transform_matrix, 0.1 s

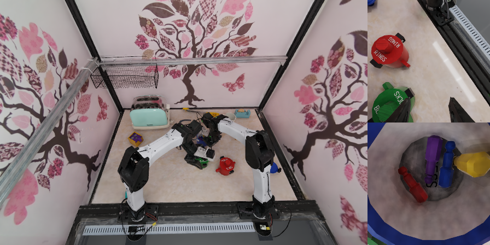R 359 -99 68, 5 5 -100, 63 -77 0, 10. L 190 -25 167, -34 -53 -77, -86 52 2, 48. Camera -139 68 879, 65 0 -76, -2 -100 -1
right matrix: 0.772 0.634 0.049 0.359 0.632 -0.774 0.046 -0.099 0.067 -0.005 -0.998 0.068; gripper: 0.010
left matrix: -0.389 -0.856 -0.341 0.190 -0.669 0.517 -0.534 -0.025 0.634 0.020 -0.773 0.167; gripper: 0.048

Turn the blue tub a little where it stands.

right matrix: 0.471 0.881 0.046 0.387 0.878 -0.474 0.067 -0.112 0.081 0.009 -0.997 0.084; gripper: 0.000
left matrix: -0.390 -0.856 -0.341 0.190 -0.668 0.517 -0.535 -0.025 0.634 0.019 -0.773 0.167
